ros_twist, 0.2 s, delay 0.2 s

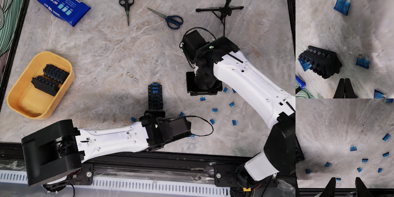R 261 -152 105, -2 -5 -100, 3 -100 5, 30. L 192 -1 33, 54 3 -84, -84 4 -54, 0. Camera -2 -5 845, 31 3 -95, 1 -100 -3

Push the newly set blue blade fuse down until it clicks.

right_twist: {linear: {x: 0.000, y: 0.000, z: 0.000}, angular: {x: 0.00, y: 0.00, z: 0.00}}
right_gripper: {position: 0.029}
left_twist: {linear: {x: 0.005, y: -0.001, z: -0.009}, angular: {x: -0.01, y: 0.02, z: 0.02}}
left_gripper: {position: 0.000}
